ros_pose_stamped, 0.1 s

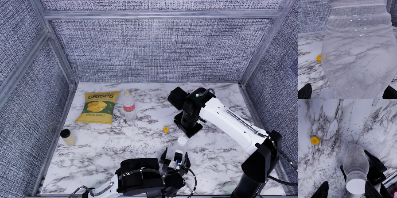R 264 -97 190, 10 -2 -99, -81 -58 -8, 51. L 225 -70 42, 96 -26 -10, -27 -96 -7, 91. Camera -129 61 878, 64 0 -77, 0 -100 -1
right_pose: {position: {x: 0.2645, y: -0.0966, z: 0.1904}, orientation: {x: -0.887, y: 0.458, z: -0.050, w: 0.017}}
right_gripper: {position: 0.0506}
left_pose: {position: {x: 0.2248, y: -0.0704, z: 0.0416}, orientation: {x: 0.731, y: -0.125, z: 0.667, w: 0.066}}
left_gripper: {position: 0.0914}

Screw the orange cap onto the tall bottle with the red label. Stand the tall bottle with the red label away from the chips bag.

right_pose: {position: {x: 0.2560, y: -0.0842, z: 0.1886}, orientation: {x: -0.930, y: 0.368, z: -0.001, w: 0.013}}
right_gripper: {position: 0.0500}
left_pose: {position: {x: 0.2040, y: -0.0653, z: 0.0740}, orientation: {x: 0.729, y: -0.155, z: 0.654, w: 0.129}}
left_gripper: {position: 0.0926}
